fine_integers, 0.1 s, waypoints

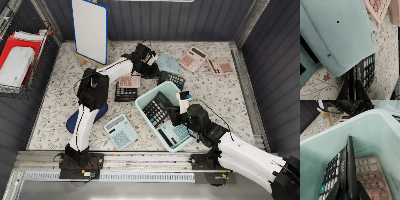R 216 -105 122, 66 59 -46, 45 -81 -39, 21. L 448 -63 54, 10 -71 -70, -25 -70 67, 10. Camera -126 -18 870, 46 1 -89, 1 -100 0
21638,-10514,12173,-22591,-3095,-11514,2111,44764,-6281,5376,23422,-2515,2426,976

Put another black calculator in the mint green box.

21619,-10789,11798,-22625,-2989,-11612,4506,44275,-6383,3980,23556,-2452,2033,0
